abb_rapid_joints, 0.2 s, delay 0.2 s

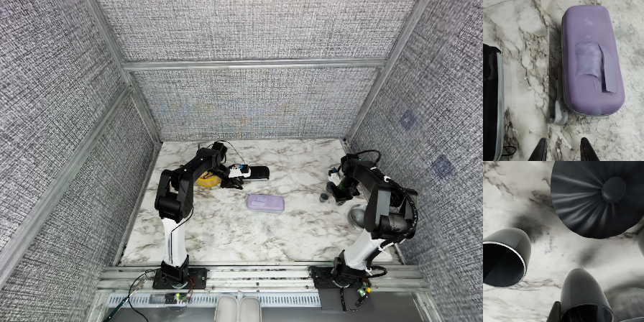R joints -12 99 69 -59 2 -22, 298 -372 62, 0 -4 -100, 17 -99 4, 5. L joints -17 119 92 -56 43 77, 363 70 98, -11 -68 -72, -99 13 3, 26. Camera -144 50 885, 64 2 -77, 0 -100 -2
T_ROB_R: MoveAbsJ [-12.1,99.5,68.8,-58.7,1.9,-21.6], vmax, fine, tool0;
T_ROB_R: g_MoveTo 5.3;
T_ROB_L: MoveAbsJ [-17.1,118.7,92.2,-55.9,43.1,76.7], vmax, fine, tool0;
T_ROB_L: g_MoveTo 26.1;

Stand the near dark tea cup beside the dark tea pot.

T_ROB_R: MoveAbsJ [-11.8,100.5,66.6,-54.6,2.7,-21.6], vmax, fine, tool0;
T_ROB_R: g_MoveTo 0.4;
T_ROB_L: g_MoveTo 26.3;
